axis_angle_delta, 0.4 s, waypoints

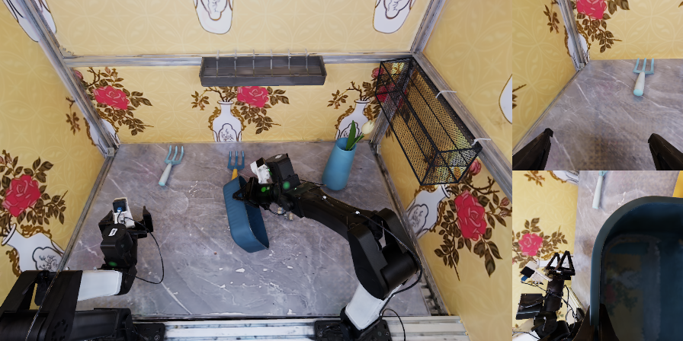R 346 5 178, 27 83 -49, 10 -53 -84, 5. L 329 351 124, 93 30 -21, 27 -95 -16, 92. Camera -133 -52 875, 64 0 -77, -2 -100 -1

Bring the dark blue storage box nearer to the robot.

right position: -5.2 5.2 -1.9; rotation: -0.93 -0.30 0.23 29.7; gripper: 0.0
left position: 0.0 0.0 0.0
